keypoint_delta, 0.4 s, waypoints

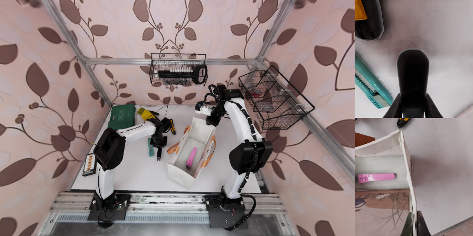R 181 569 424, -21 97 14, 49 -2 87, 4. L -119 758 363, 0 100 -4, 100 0 -6, 28. Camera 798, 0 78 63, 100 0 0

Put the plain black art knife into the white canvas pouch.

R497507501503499498498500490 L498308469540484494601495506
